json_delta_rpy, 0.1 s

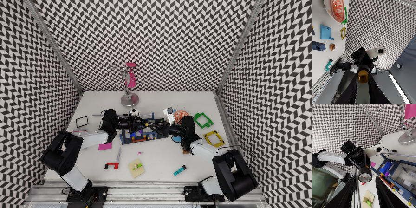R 285 -44 214, 26 96 -6, 67 -23 -71, 49. L 299 0 213, 0 -100 0, 27 0 96, 21. Camera -107 -60 880, 63 0 -77, 0 -100 -1

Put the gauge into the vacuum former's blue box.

{"right": {"position": {"x": 0.0, "y": 0.0, "z": -1.4}, "rotation": {"roll": -0.2, "pitch": 0.3, "yaw": 0.1}, "grip": 0.53}, "left": {"grip": 0.10}}
